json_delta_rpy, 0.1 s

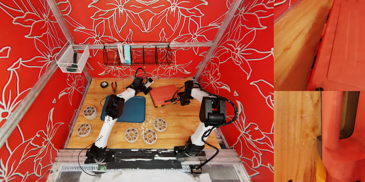R 387 -344 56, 32 6 -95, 93 16 33, 67. L 529 -107 71, 36 -79 -49, -91 -41 0, 2. Camera -143 45 865, 64 -2 -77, -5 -100 -2

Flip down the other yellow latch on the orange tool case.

{"right": {"position": {"x": -0.9, "y": 0.5, "z": -0.8}, "grip": 0.75}}
